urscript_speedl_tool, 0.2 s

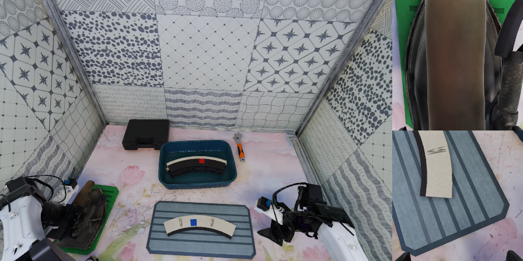R 253 702 231, -56 79 24, 41 1 91, 79. L -428 708 243, 4 97 22, 100 -2 -9, 78. Camera 820, 2 72 69, 100 -2 0

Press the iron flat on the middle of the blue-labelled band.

speedl(in_tool([0.000, 0.000, 0.000, 0.00, 0.00, 0.00]), a=5) # right
rq_move(40) # right
speedl(in_tool([0.004, 0.001, -0.001, 0.00, 0.00, 0.00]), a=5) # left
rq_move(42) # left
